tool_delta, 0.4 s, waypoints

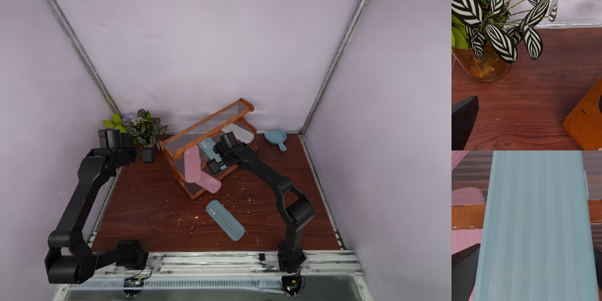R -32 704 521, -40 77 51, 79 1 61, 73. L -369 581 476, 0 65 76, 100 1 -2, 86. Camera 878, -1 77 63, 100 1 0

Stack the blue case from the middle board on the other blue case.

R500500500500500500457 L500500500500500500500
